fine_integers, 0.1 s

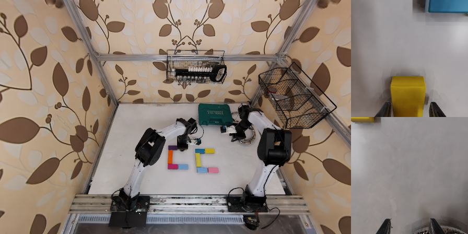R 369 -299 72, 0 20 -98, 100 -1 0, 40. L 327 27 21, 0 2 -100, -100 1 0, 42. Camera -127 59 889, 63 1 -77, 1 -100 -1
36935,-29911,7240,-21200,-21064,-2156,3971,32654,2723,2143,-22044,22215,217,4202

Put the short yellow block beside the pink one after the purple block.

36931,-29902,7220,-21192,-21062,-2150,3972,32849,2877,6285,-22137,22305,-32,4220
